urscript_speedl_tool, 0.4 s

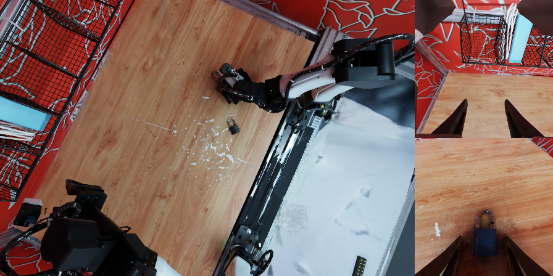R 68 859 277, -60 65 47, 61 0 79, 69. L -317 534 -90, -77 51 37, 41 -4 91, 64. Camera 872, 0 100 8, 100 0 0

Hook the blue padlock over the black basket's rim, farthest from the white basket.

speedl(in_tool([0.000, 0.000, 0.000, 0.00, 0.00, 0.00]), a=5) # right
rq_move(56) # right
speedl(in_tool([-0.059, 0.100, 0.026, -0.13, -0.05, 0.06]), a=5) # left
rq_move(72) # left
